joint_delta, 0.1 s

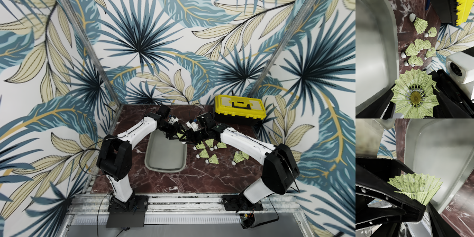R joints 33 97 70 -28 -40 41, 291 11 165, 2 78 -62, 8 -62 -78, 47. L joints -25 106 84 -44 47 -38, 330 16 163, -7 -78 -62, 8 -63 77, 59. Camera -43 58 798, 62 -2 -78, -1 -100 2

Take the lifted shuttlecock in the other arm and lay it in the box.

R463470493448484461501 L502496503498517497489
